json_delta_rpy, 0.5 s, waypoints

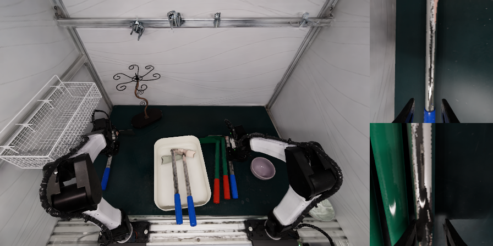R 323 -207 22, 14 9 -99, -8 -99 -10, 35. L 345 448 92, 27 33 -91, 7 -94 -32, 34. Camera -58 61 794, 64 -1 -77, -2 -100 0

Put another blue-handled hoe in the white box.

{"right": {"position": {"x": 0.2, "y": 0.0, "z": 0.1}, "grip": 0.38}, "left": {"position": {"x": 14.2, "y": -1.5, "z": -7.0}, "rotation": {"roll": -1.0, "pitch": -1.9, "yaw": -1.5}, "grip": 0.38}}
